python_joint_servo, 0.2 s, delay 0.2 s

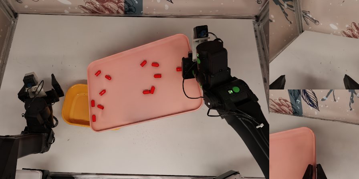R joints 24 78 72 -31 14 6, 389 -179 276, 80 9 -59, 14 -99 4, 5. L joints -2 87 12 61 -20 -6, 359 342 120, 93 31 -22, 32 -95 1, 88. Camera 5 -7 930, 37 1 -93, 2 -100 0
right.servo_j([0.427, 1.355, 1.263, -0.544, 0.251, 0.106])
right.gripper.move(0.005)
left.servo_j([-0.043, 1.512, 0.218, 1.064, -0.352, -0.108])
left.gripper.move(0.088)

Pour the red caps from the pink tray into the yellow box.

right.servo_j([0.444, 1.423, 1.324, -0.502, 0.298, 0.063])
right.gripper.move(0.000)
